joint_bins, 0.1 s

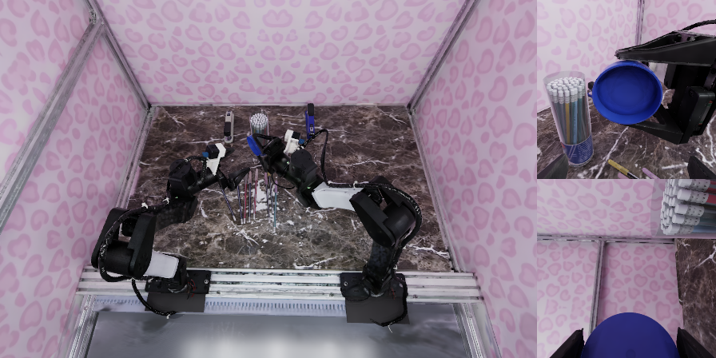R joints 42 104 52 54 -5 89, 380 59 222, 68 73 3, 3 1 -100, 69. L joints -11 81 26 53 44 0, 334 119 196, 58 -82 -5, -82 -58 4, 92. Camera -163 -3 963, 49 3 -87, 2 -100 -2

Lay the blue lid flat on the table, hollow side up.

128 128 128 128 128 129 77 128 129 128 129 129 128 254
